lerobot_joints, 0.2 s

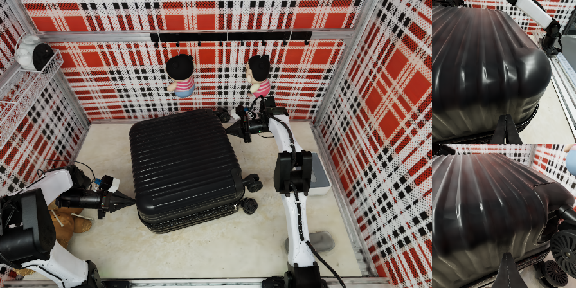R joints 3 151 144 -64 -73 -73, 535 -114 169, 6 96 -29, 100 -5 4, 0. L joints 15 93 54 -80 69 119, 233 205 169, 7 -94 -32, -99 -9 5, 0. Camera -122 -67 885, 64 0 -77, -1 -100 -1
{"right_j1.pos": 3.2, "right_j2.pos": 151.1, "right_j3.pos": 143.7, "right_j4.pos": -64.0, "right_j5.pos": -72.6, "right_j6.pos": -73.0, "right_grip.pos": 0, "left_j1.pos": 15.5, "left_j2.pos": 93.4, "left_j3.pos": 53.7, "left_j4.pos": -79.8, "left_j5.pos": 68.7, "left_j6.pos": 118.8, "left_grip.pos": 0}

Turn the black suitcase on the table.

{"right_j1.pos": 3.3, "right_j2.pos": 150.3, "right_j3.pos": 141.8, "right_j4.pos": -62.4, "right_j5.pos": -72.6, "right_j6.pos": -72.3, "right_grip.pos": 0, "left_j1.pos": 15.5, "left_j2.pos": 93.4, "left_j3.pos": 53.7, "left_j4.pos": -79.8, "left_j5.pos": 68.7, "left_j6.pos": 118.8, "left_grip.pos": 0}
